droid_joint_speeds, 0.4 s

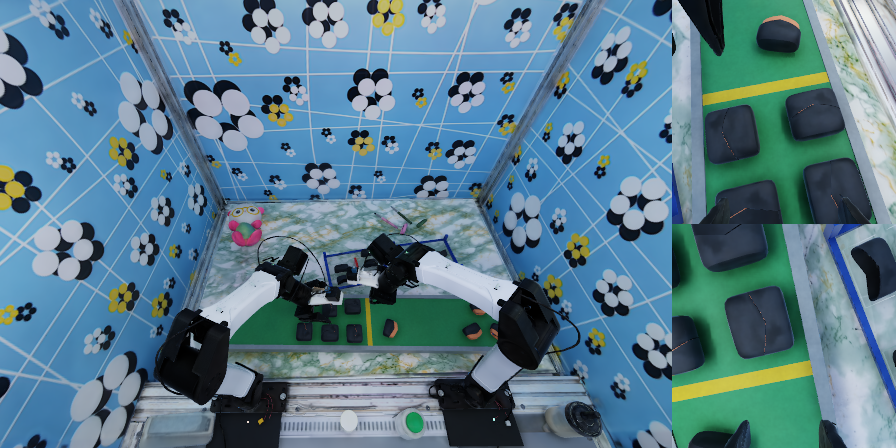R joints 42 96 72 -53 -11 -34, 246 -49 113, 4 30 -95, 97 -24 -3, 39. L joints -23 82 50 -44 44 73, 201 89 116, -14 -69 -71, -98 21 -2, 63. Camera -112 64 893, 63 0 -77, -1 -100 -1

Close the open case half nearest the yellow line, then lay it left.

[-0.12, 0.55, 0.61, -0.18, -0.10, -0.35, 0.59, -0.38, 0.11, 0.07, 0.22, -0.07, -0.29, 0.32]
